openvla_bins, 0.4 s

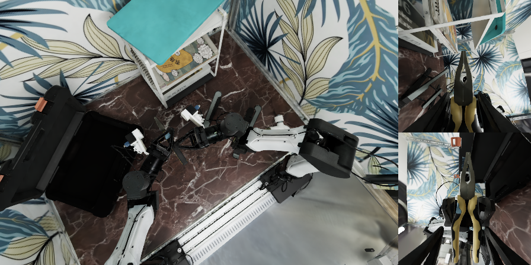R -67 42 594, -94 30 -15, -12 11 99, 74. L -93 1 601, 46 -87 17, 12 -13 -98, 47. Camera 814, 2 -25 -97

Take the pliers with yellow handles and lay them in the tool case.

164 118 134 127 132 129 200 110 159 123 125 119 127 10
